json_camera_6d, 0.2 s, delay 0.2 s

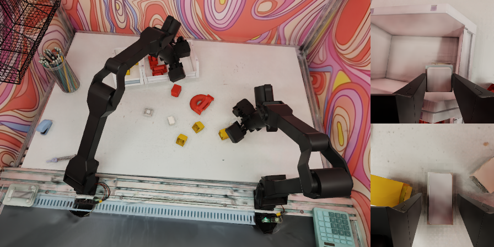R 212 8 889, -27 14 95, 80 -53 30, 42. L -31 -248 965, 32 12 94, 28 94 -21, 26. Camera 811, 2 -47 -88
{"right": {"position": [0.212, 0.008, 0.889], "rotation": [-0.544, -0.839, -0.027, 0.795, -0.525, 0.303], "gripper": 0.042}, "left": {"position": [-0.031, -0.248, 0.965], "rotation": [0.908, -0.327, -0.263, 0.276, 0.937, -0.214], "gripper": 0.026}}

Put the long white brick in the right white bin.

{"right": {"position": [0.211, 0.010, 0.894], "rotation": [-0.546, -0.838, -0.023, 0.793, -0.525, 0.309], "gripper": 0.000}, "left": {"position": [-0.031, -0.247, 0.968], "rotation": [0.908, -0.327, -0.261, 0.275, 0.937, -0.215], "gripper": 0.042}}
